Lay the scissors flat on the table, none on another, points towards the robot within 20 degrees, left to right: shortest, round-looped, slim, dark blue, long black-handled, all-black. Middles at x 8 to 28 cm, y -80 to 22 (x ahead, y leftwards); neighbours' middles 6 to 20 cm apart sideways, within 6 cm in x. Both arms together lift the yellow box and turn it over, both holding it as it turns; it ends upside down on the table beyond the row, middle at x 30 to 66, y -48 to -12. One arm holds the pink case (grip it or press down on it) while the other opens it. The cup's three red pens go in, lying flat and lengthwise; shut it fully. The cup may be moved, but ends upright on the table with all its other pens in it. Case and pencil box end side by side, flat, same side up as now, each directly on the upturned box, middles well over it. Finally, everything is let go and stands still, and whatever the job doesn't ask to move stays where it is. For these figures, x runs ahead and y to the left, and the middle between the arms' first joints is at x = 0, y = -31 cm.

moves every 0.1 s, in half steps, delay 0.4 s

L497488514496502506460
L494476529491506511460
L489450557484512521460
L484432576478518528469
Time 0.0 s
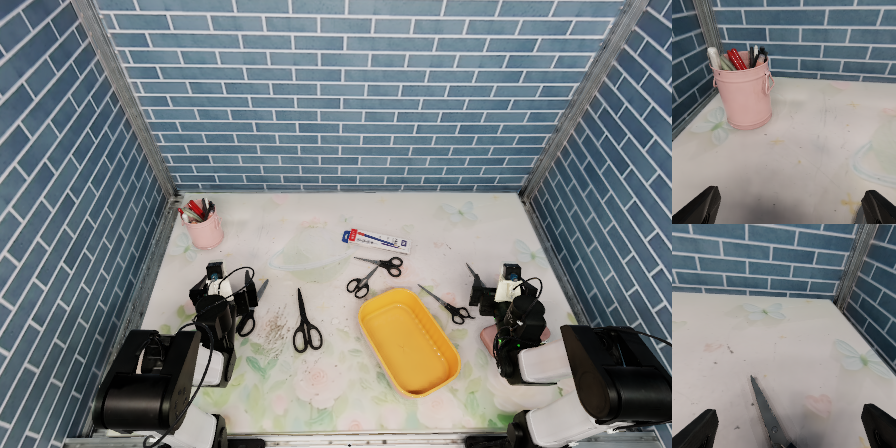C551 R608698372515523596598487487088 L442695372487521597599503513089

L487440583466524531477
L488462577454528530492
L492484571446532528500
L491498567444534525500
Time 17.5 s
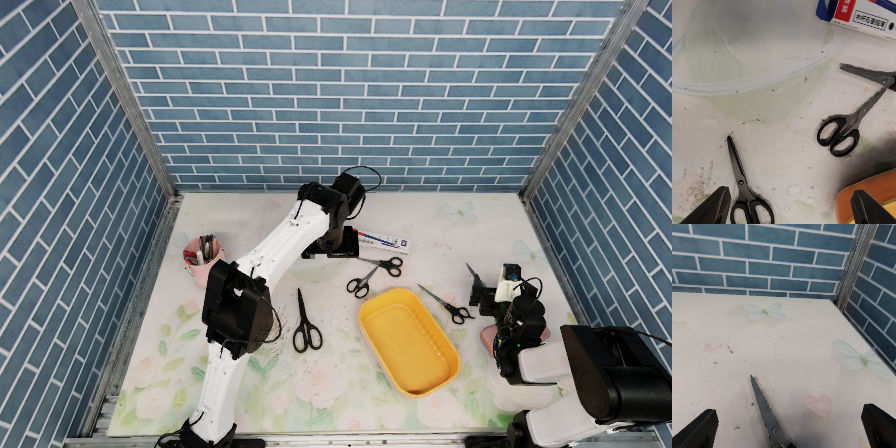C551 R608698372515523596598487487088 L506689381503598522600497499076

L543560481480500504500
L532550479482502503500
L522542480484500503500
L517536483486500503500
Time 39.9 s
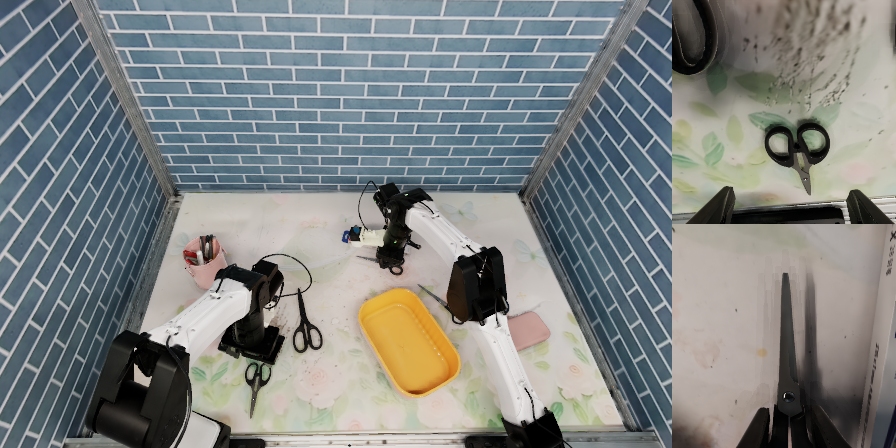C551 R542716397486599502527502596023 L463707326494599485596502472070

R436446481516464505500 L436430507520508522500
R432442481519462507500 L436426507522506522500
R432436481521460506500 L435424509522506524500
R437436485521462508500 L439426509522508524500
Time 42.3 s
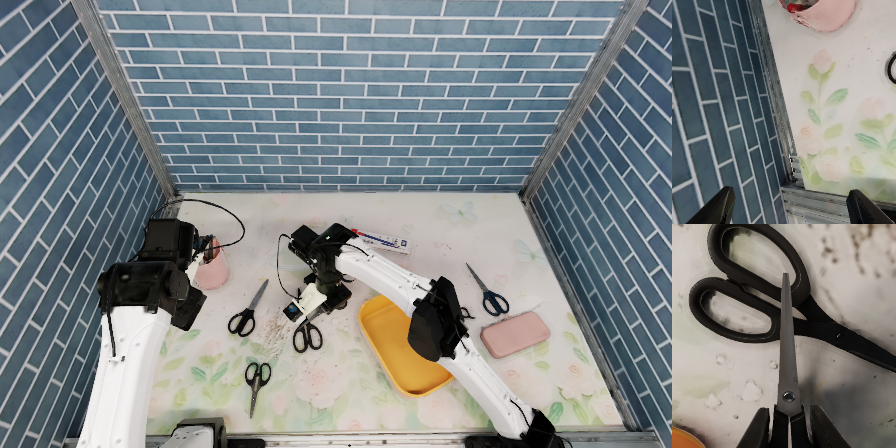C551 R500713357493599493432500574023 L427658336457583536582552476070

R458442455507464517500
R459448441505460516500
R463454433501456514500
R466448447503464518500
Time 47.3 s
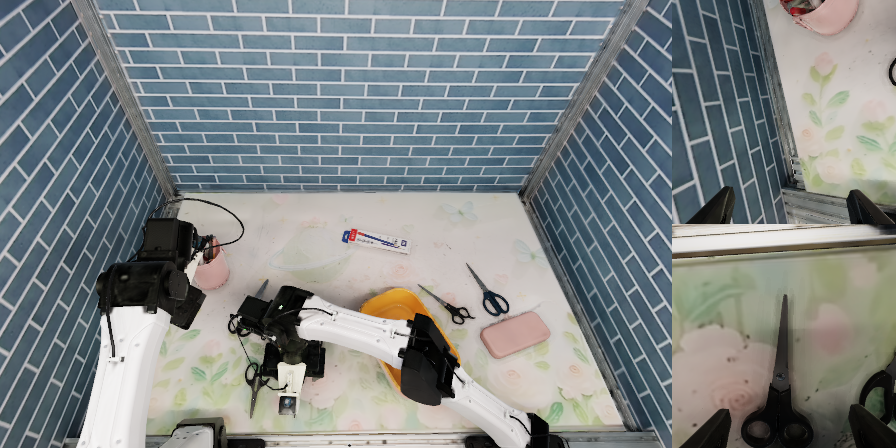C551 R489713316504598481400505506077 L427658336458583536582552477070

R574452544506538496500
R576454546506540498500 L512498499502496498495
R575452554508542499500 L526496500504494496495
R578456552510542497500 L536496499506492496491
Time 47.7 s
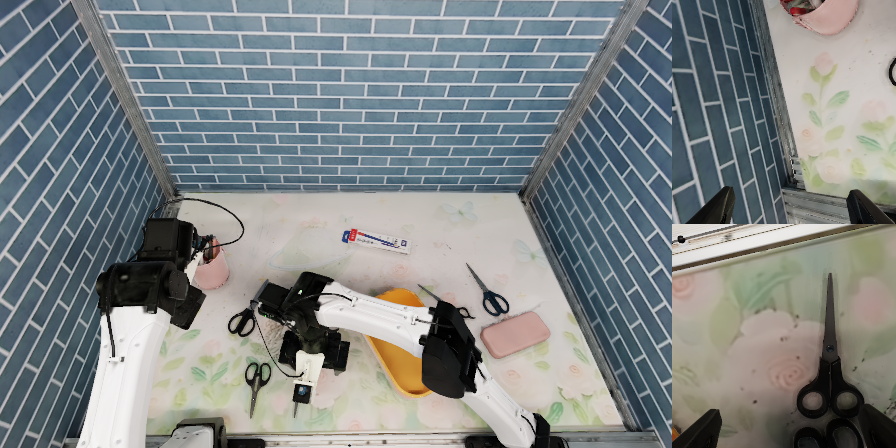C551 R500705319504598480402508520084 L427658336458583536582552477070

R578460552510540497500 L552498498505490492491
R580464550510540497500 L560500495503484490491
R580468552510540495500 L566502493503480488491
R583472554512540495500 L569506490503476486491
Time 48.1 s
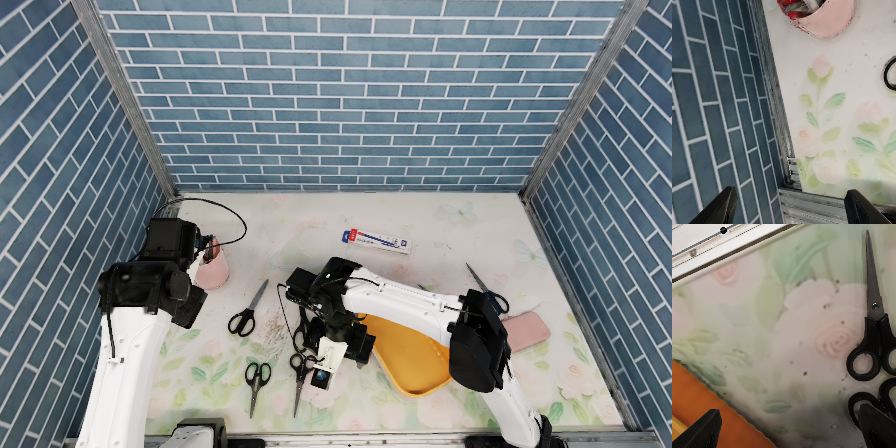C551 R512701323504598478407512535084 L429657336459583537583551478066

R585474553512540495500 L573510488503474484491
R588478551511538493500 L575510488503472484491
R586478551511538493500 L577512490501470482491
R584480551511536493500 L577516490501470482491
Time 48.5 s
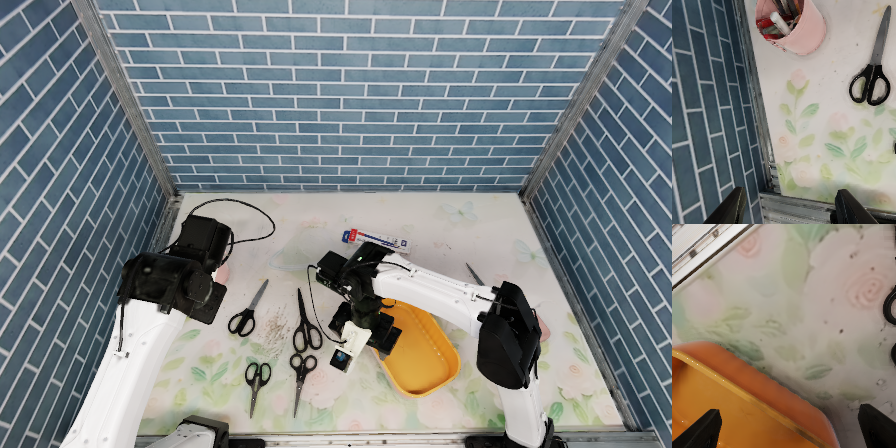C551 R524698328503597477416514552084 L441656337464585540587546481054

R586484549509536491500 L579520490498470480492
R563486539509528493500 L555518488497476484495
R565486537509528493500 L557520489495476484500
R571486538509530491500 L565524489495478482500
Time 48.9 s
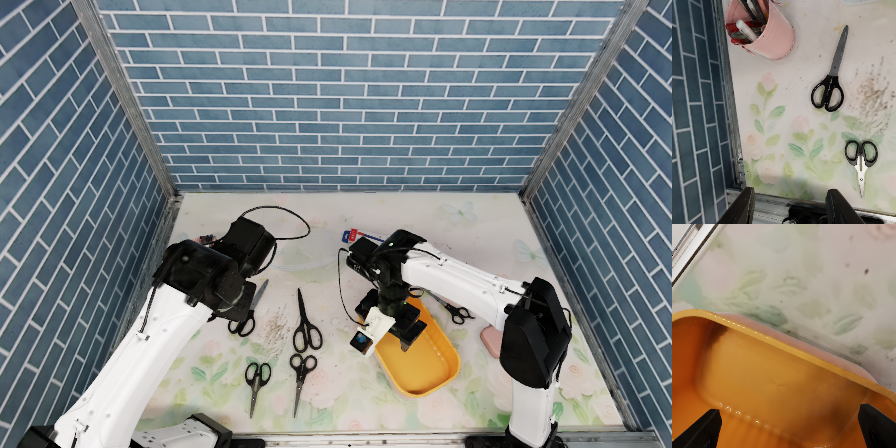C551 R537696334502597478427517566084 L455657336470587538592537488043

R584484541509534491500 L583530489492480481500
R569484539509528491500 L563528491493484485500
R573486536509528491500 L564530493491482485500
R577488536509528489500 L570532492491482485500
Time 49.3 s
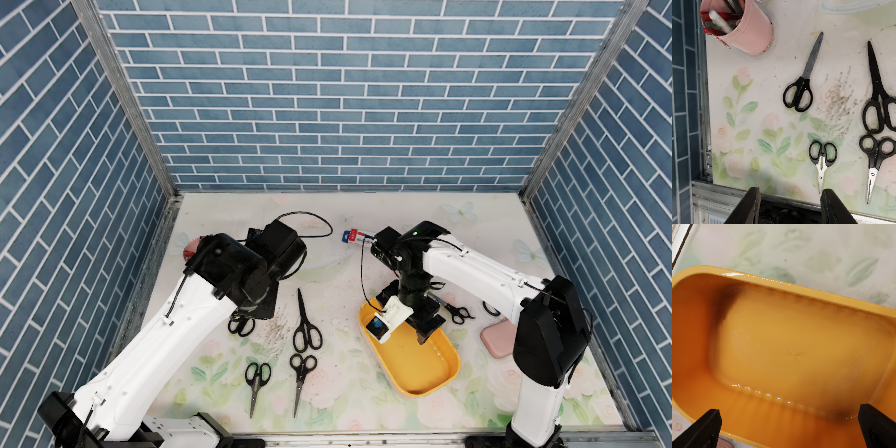C551 R547696338501597477438518576084 L465659336475590536596528498038

R589488537507532489500 L586538493491482483500
R573488534509526491500 L568534493491486487500
R573488532509526489500 L566534493491484487500
R577490532507528489500 L570536492491482485500
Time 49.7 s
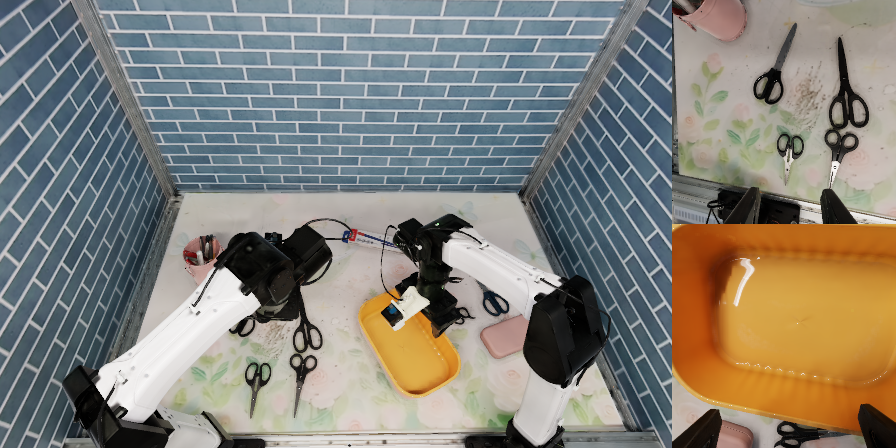C551 R558695343500598478450519585084 L477663334481593531598518505038

R587492537507532489500 L584544493489482485500
R577492532507528489500 L566540493489486489500
R574496528507526487500 L566542495489484489500
R577500530507528487500 L570542492487484489500
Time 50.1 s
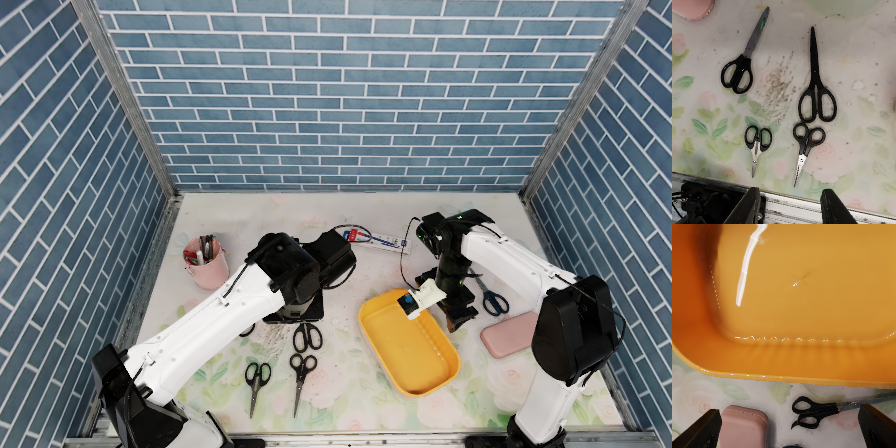C551 R567695346500598478461520590084 L486667334486595527599511510038

R589504535507532487500 L582550491485482489500
R577502532505528488500 L565546491487486493500
R575510530505526488500 L561548489487486493500
R575516532503528486500 L565550489487484493500
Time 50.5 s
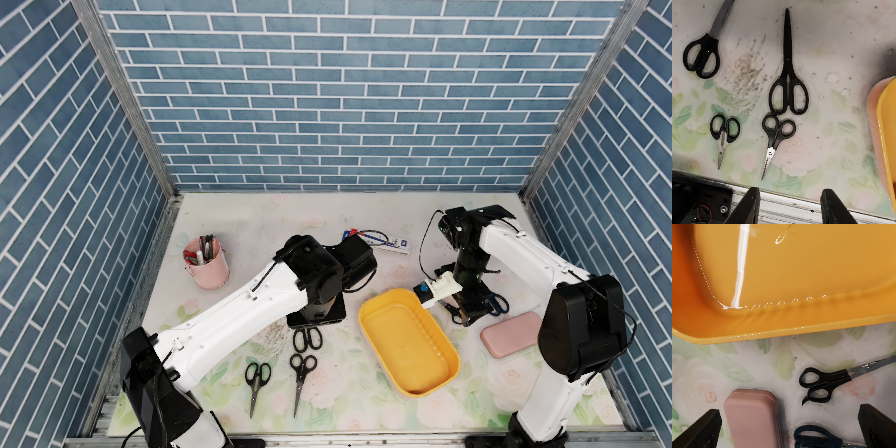C551 R578696350499598479474520594084 L497672334492597522598504517038

R587524537501532486500 L575558488483482493500
R577522532501528486500 L561552489486486495500
R575522534503528486500 L559552487486486497500
R571520536505526488500 L555550488486486497500
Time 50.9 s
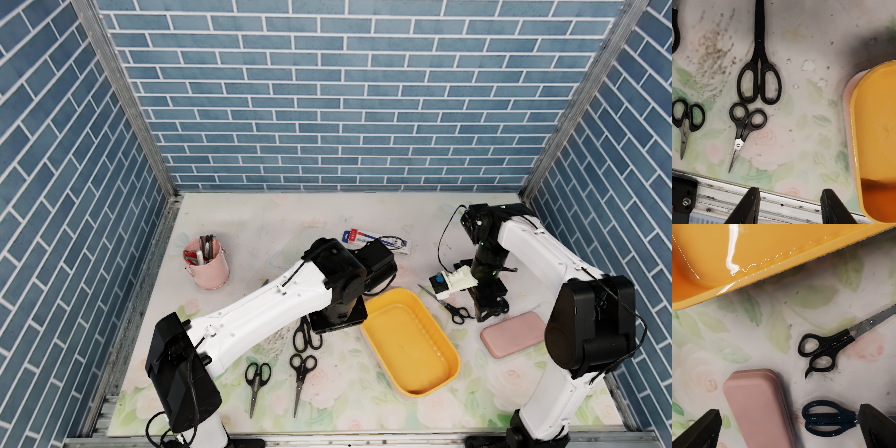C551 R588696353499598481488519597084 L507678334496599517597500524038

R571522536503528488500 L559552487486486499500
R571522536503526488500 L551554486484488501500
R557512532505520488500 L535542485488490503500
R549508530505516488500 L527534486488492503500
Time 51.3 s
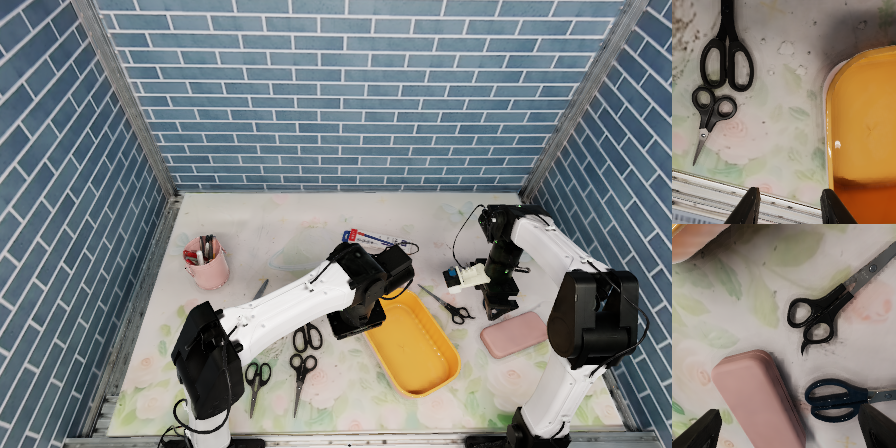C551 R597700356499598480502520598084 L517685333499599511595497531038

R544506527505516490500 L523532486490492505500
R542508527505514490500 L523532486490494505500
R542508523503514490500 L517536485491496507500
R540506523503514490500 L513534485491496507500
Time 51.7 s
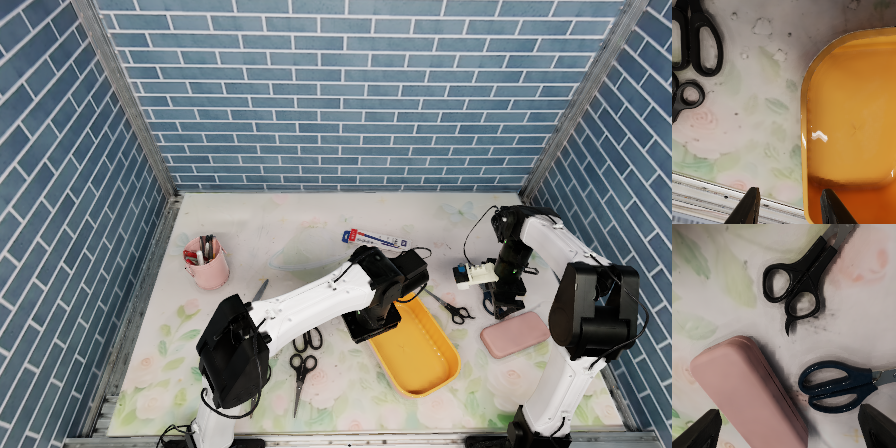C551 R605704359499598479512521597084 L524691333501600506593497537038

R540506521503512490500 L513530485491498507500
R540506521503512490500 L513530487491498507500
R538504521503512490500 L513530485493498507500
R534502519503558482500 L507528483493498509500
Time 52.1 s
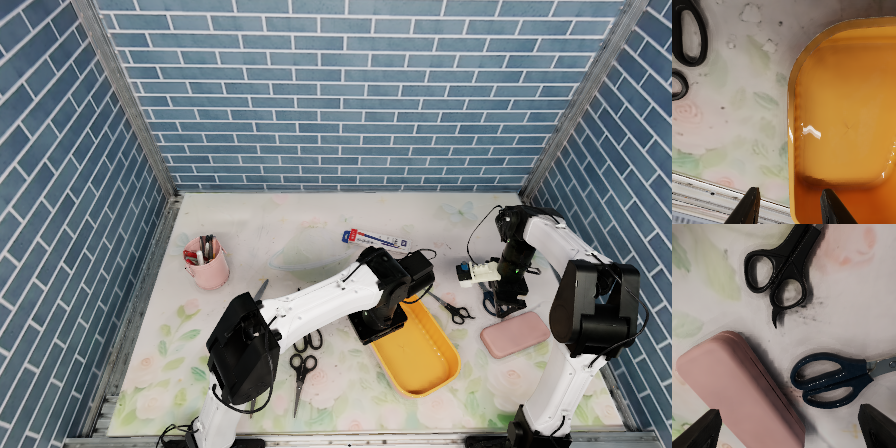C551 R607706360499598480517520597084 L528693333502600503591497540038

R530500518504602474500 L503524484493500509500
R527498516503640468500 L499520486495500508500
R527498516503658464500 L497520486495500508500
R527496514503668462500 L495522486495502508500
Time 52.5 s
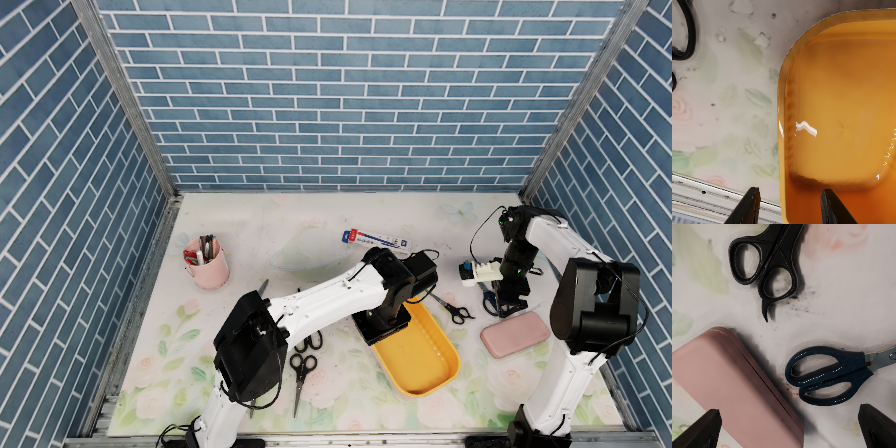C551 R609707361499598480524520595084 L530695333503600502591497542037

R525496514503674462500 L495522486495502508500
R525496514504630470500 L495520486495502508500
R525496514502584478500 L493514489495502508500
R525496514503546484500 L491508493496500506500
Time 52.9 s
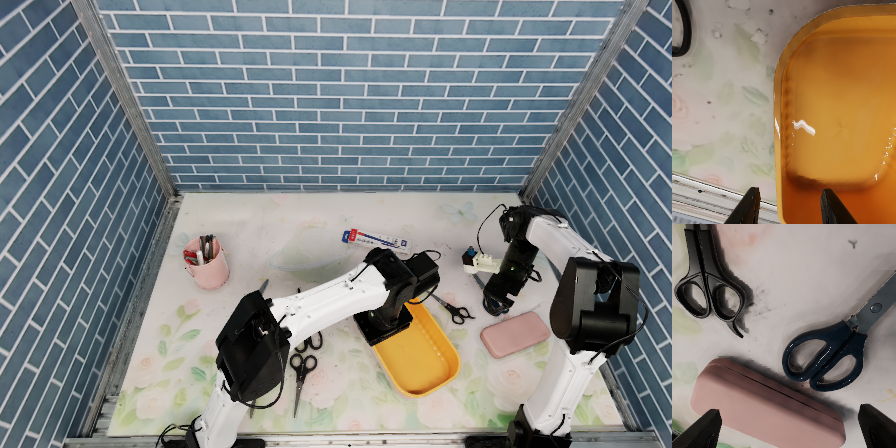C551 R610707361499598480573514567084 L531695333503600501590497543037

R525496514503526488500 L492502495
R525496514503516490500 L496498498
R525496514503512492500
R521498512501508492500
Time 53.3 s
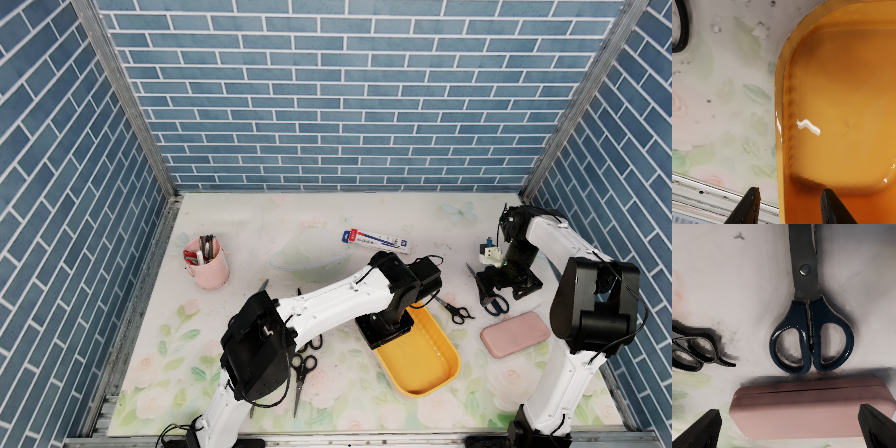C551 R610707361499598480598504517084 L531697332500600500591500542037

R515500509502502494500
R508502503
hold
hold
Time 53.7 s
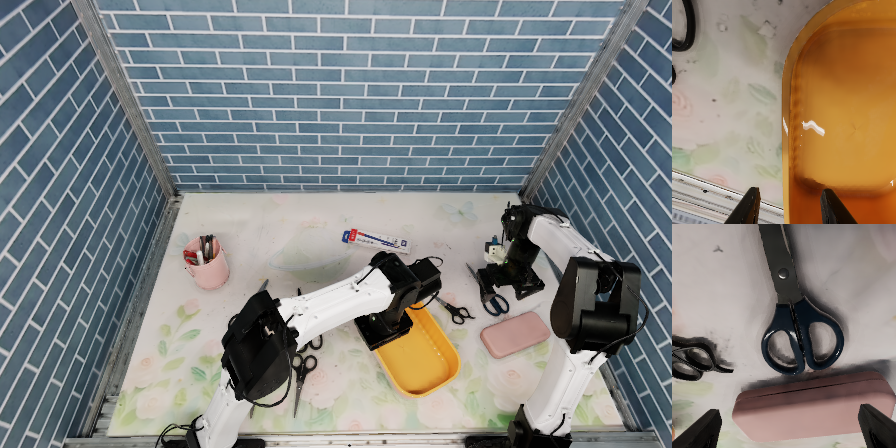C551 R611707362500598481600502508084 L530698331499600499591502542037

hold
hold
hold
L506520494500498498500
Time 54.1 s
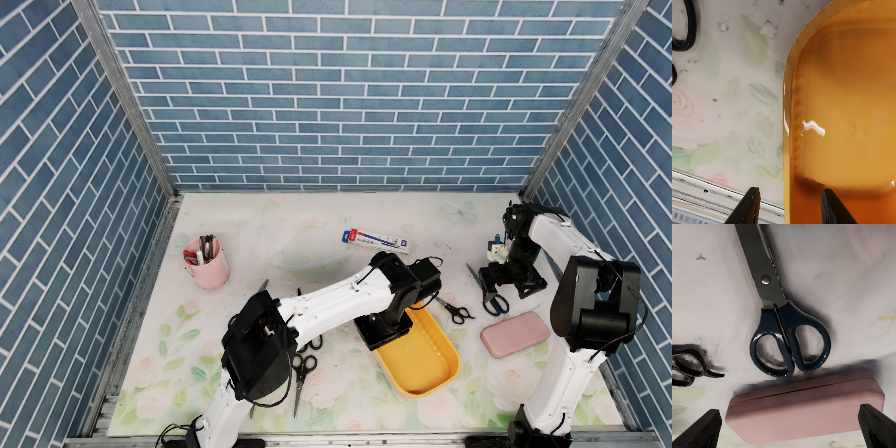C551 R613707363502598481600499507084 L530698331499600499591502542037

L509536487500496498500
L511542485
L511540491
L512536499504498496500
L508536503
L506526504
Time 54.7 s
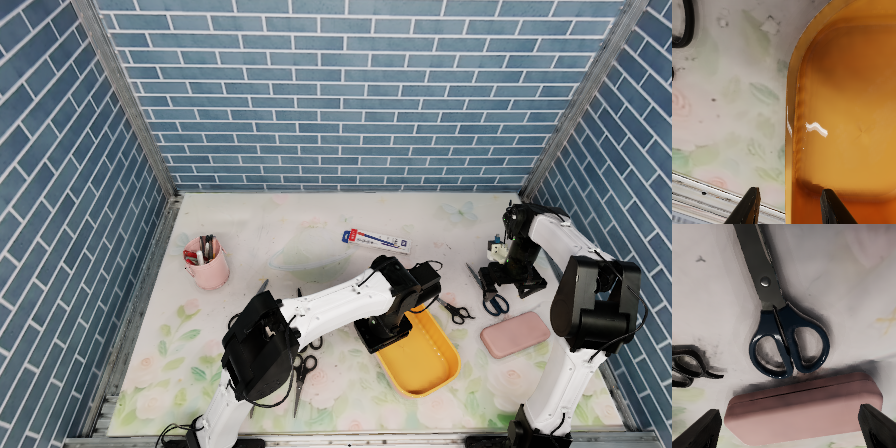C551 R613707363502598482600499508084 L530700330498600498590503543037

L508522505
L506524504
L502528502
L500532502
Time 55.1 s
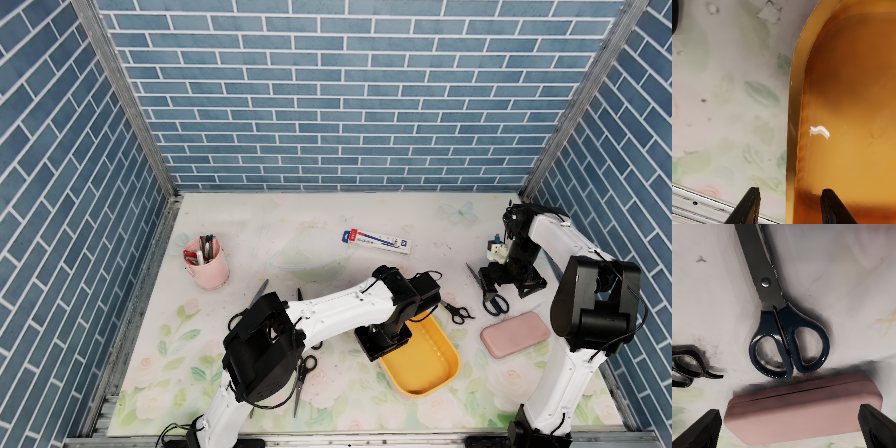C551 R613707363502598482600499508084 L530705329498600498590503544037

L502532502
L502526502
L502522502
L500518502
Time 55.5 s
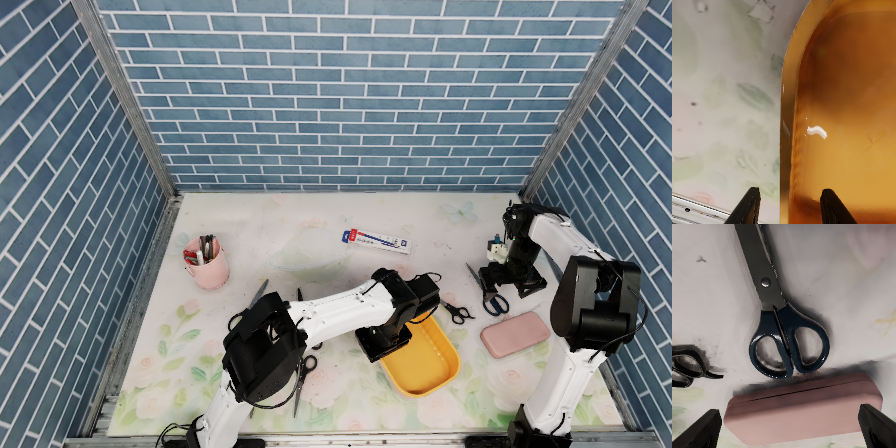C551 R613707363502598482600499508084 L531707329499600499590501544037

L500516500
L500516500
L498516500498500502495
L498514500498500502495
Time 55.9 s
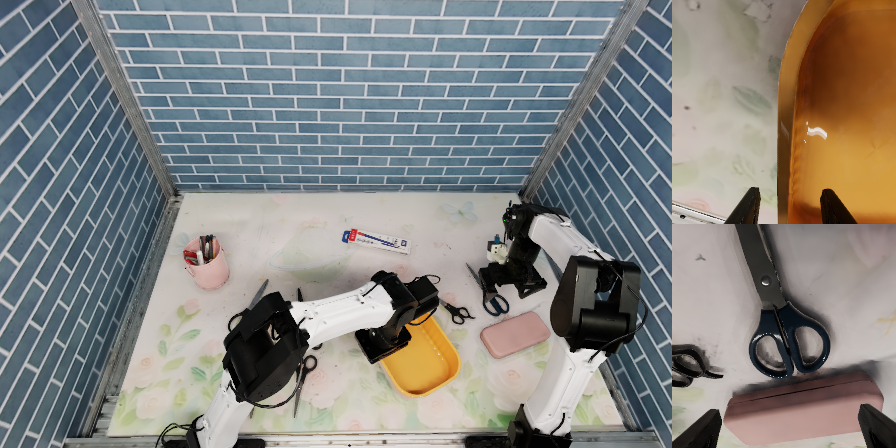C551 R613707363502598482600499508084 L531709329500600499590501544037

L498508500500500500492
L500504500500500500492
L500500502500500500492
L502496502500500498492
